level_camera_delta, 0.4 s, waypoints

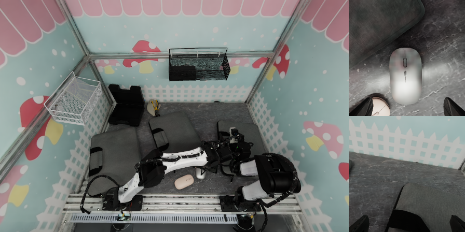R 336 764 483, -5 17 98, 99 -14 8, 92. L 163 796 295, 4 97 24, 97 2 -25, 79. Camera 883, 0 77 63, 100 0 0

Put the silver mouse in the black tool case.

R500500500 L497570502501496500499
